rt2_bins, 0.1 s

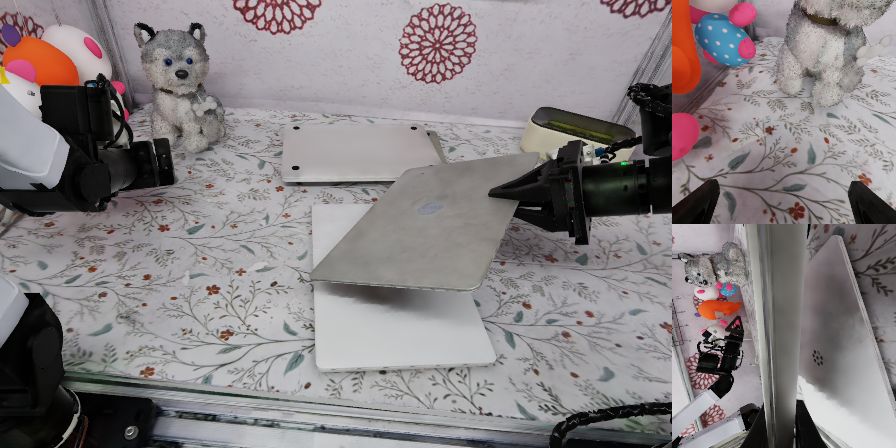R 263 -164 141, 37 80 -46, -22 -41 -89, 15. L 375 370 81, 87 23 -45, 27 -96 4, 93. Camera -149 22 431, 76 3 -65, 7 -100 4

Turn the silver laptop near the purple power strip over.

0 128 128 128 128 129 128 255 128 128 128 128 128 128 0
